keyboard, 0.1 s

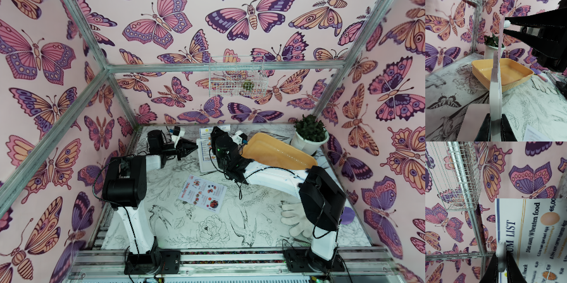R 7 529 501, -18 7 98, 1 100 -7, 8. L -87 622 482, 98 2 18, 18 -25 -95, 13. Camera 799, -1 77 63, 100 1 0

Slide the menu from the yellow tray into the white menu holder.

R> f2 x8 L> x13
